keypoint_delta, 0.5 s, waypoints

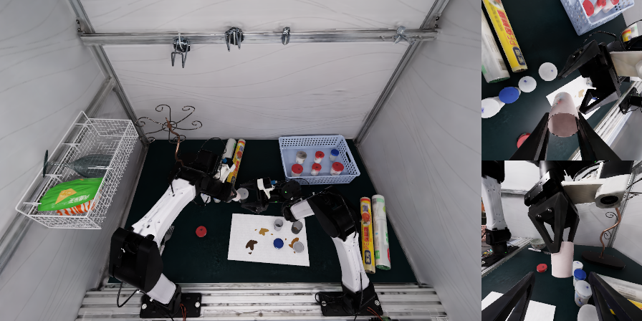R 5 762 427, -99 -12 -7, -7 -6 100, 76. L -45 731 420, 52 82 23, 79 -36 -50, 38. Camera 905, -1 78 62, 100 1 0

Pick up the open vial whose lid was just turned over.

R466499500499502504501502496 L500501500491504505508495494
